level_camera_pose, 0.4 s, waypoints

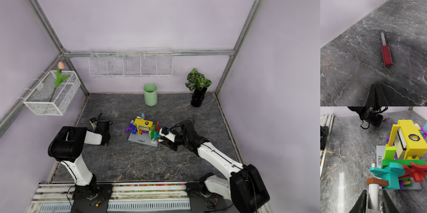R 14 734 345, -84 50 20, 23 -1 97, 26. L -448 864 482, -63 56 54, 71 15 68, 0. Camera 878, 0 77 63, 100 0 0
R504683336416550520523499597026 L388716371437556554571515568000

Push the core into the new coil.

R503683336416550520523499597025 L387712377435551556566502575000
